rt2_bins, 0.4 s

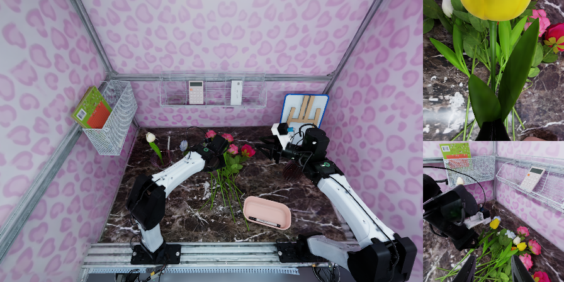R 325 -123 348, 51 84 -18, 85 -52 -3, 38. L 352 49 150, 41 -16 -90, 13 -96 24, 3. Camera -103 68 885, 63 0 -77, -1 -100 -1

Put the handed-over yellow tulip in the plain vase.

0 131 132 135 134 124 130 150 132 112 170 119 66 83 255
